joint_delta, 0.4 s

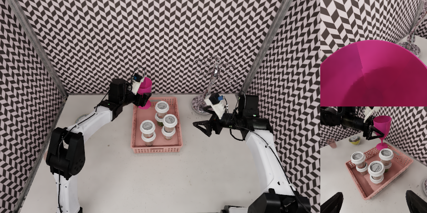R joints -6 77 73 -42 -56 -37, 344 -201 287, 48 77 -41, 83 -55 -7, 93. L joints -21 118 96 2 17 10, 558 46 224, 74 -58 -33, -63 -77 -6, 77. Camera -104 -26 884, 64 -1 -76, -1 -100 1

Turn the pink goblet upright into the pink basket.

R488510488523517464501 L500543551473485460496
